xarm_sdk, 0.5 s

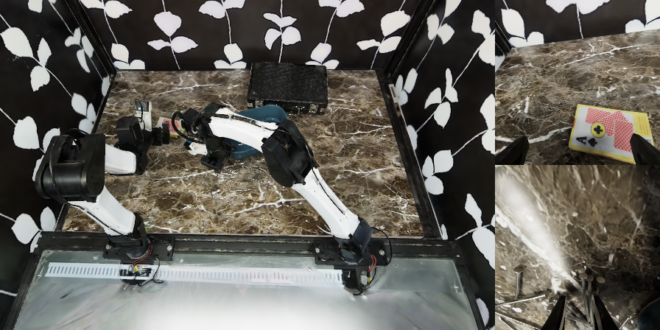R 267 88 19, -5 0 -100, 92 -40 -4, 21. L 403 324 81, 92 4 -40, -1 -99 -12, 95. Camera -193 -35 842, 50 3 -87, 3 -100 -2
right.set_servo_cartesian([267.3, 88.2, 18.9, -177.4, 1.3, 66.4])
right.set_gripper_position(193)
left.set_servo_cartesian([402.9, 323.6, 80.6, -162.8, -65.2, -16.5])
left.set_gripper_position(850)

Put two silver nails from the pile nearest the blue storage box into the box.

right.set_servo_cartesian([273.5, 85.9, 10.8, -179.5, 1.3, 65.3])
right.set_gripper_position(196)
left.set_servo_cartesian([403.0, 323.6, 80.7, -162.8, -65.3, -16.5])
